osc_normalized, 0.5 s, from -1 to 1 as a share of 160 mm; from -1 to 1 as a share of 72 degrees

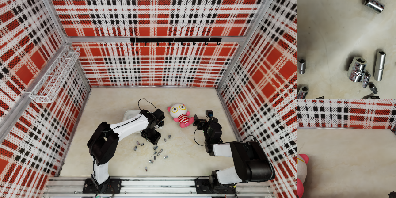R 379 -305 116, 97 -6 -22, -5 -100 4, 87. L 226 28 72, -11 -15 -98, -62 -76 18, 43. Camera -114 51 886, 64 0 -77, 0 -100 0

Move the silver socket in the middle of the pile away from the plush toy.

[0.000, 0.000, 0.000, 0.000, 0.000, 0.000, -1.00, -0.042, -0.099, -0.108, 0.062, -0.038, -0.008, 0.01]
